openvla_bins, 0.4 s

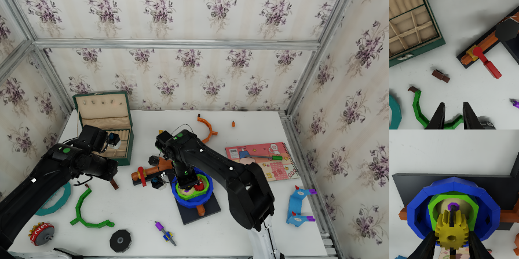R -30 194 836, 6 63 78, -35 -71 61, 39. L -290 142 791, 8 30 95, 95 26 -17, 22. Camera 867, 2 -65 -76

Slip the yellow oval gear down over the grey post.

127 132 133 128 128 128 0 128 128 128 128 128 128 61
